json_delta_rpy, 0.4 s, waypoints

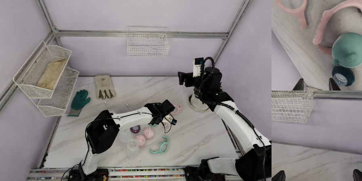R 430 -226 342, 95 17 -27, 18 -98 0, 93. L 317 -72 120, 62 -15 -77, -67 41 -62, 33. Camera -143 82 870, 65 -3 -76, -2 -100 2

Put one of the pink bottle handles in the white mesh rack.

{"right": {"position": {"x": 0.0, "y": 0.1, "z": 0.0}}, "left": {"position": {"x": -32.5, "y": -60.5, "z": -33.2}, "rotation": {"roll": 17.3, "pitch": 0.4, "yaw": -13.7}}}
